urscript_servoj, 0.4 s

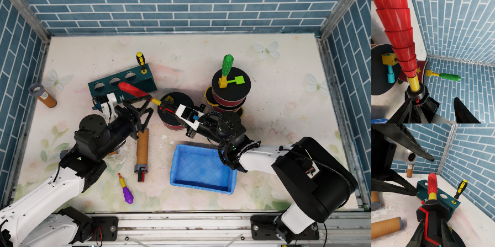R joints 38 103 37 64 -23 -18, 327 30 165, 49 87 -3, 84 -46 29, 20. L joints -27 69 28 30 13 -93, 325 98 202, 75 -63 -19, 21 -5 98, 56. Camera 10 -12 845, 37 1 -93, 0 -100 -1
servoj([0.6616, 1.7967, 0.6446, 1.1174, -0.3940, -0.3137]) # right
rq_move(202) # right
servoj([-0.4650, 1.2062, 0.4972, 0.5149, 0.2231, -1.6159]) # left
rq_move(104) # left

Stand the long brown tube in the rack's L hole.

rq_move(233) # right
servoj([-0.4186, 1.0915, 0.6698, 0.0007, 0.2168, -1.6402]) # left
rq_move(102) # left
